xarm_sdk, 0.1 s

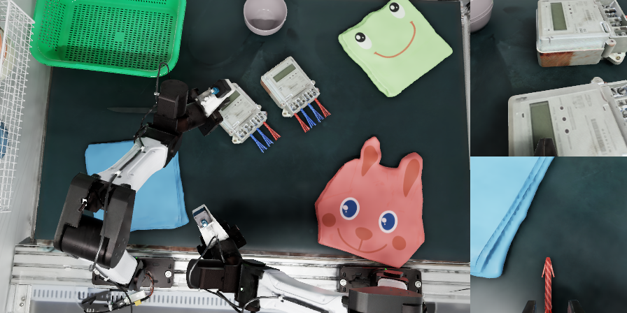R 130 116 48, 59 37 -72, 54 -84 1, 26. L 429 98 64, 48 -67 -57, -82 -58 -2, 0. Camera 175 59 940, 13 1 -99, 4 -100 0
right.set_servo_cartesian([130.0, 116.2, 48.4, 178.9, -43.9, 33.7])
right.set_gripper_position(237)
left.set_servo_cartesian([429.2, 98.2, 63.5, -178.0, -55.5, -56.4])
left.set_gripper_position(0)

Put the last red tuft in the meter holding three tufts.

right.set_servo_cartesian([130.0, 118.3, 48.2, 179.3, -44.0, 33.5])
right.set_gripper_position(238)
left.set_servo_cartesian([424.3, 100.7, 54.8, -180.4, -53.9, -54.0])
